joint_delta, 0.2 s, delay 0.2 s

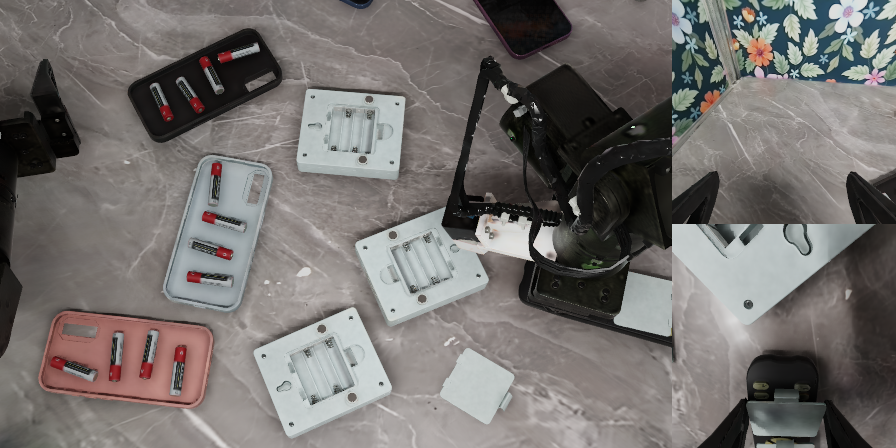R joints 33 92 52 -49 1 -40, 219 -166 36, 0 -1 -100, 96 -29 0, 53. L joints 3 94 16 64 -8 -1, 380 343 106, 96 17 -24, 17 -98 -2, 95. Camera 11 13 723, 35 3 -94, 1 -100 -3

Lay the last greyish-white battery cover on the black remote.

R505467497491498510514
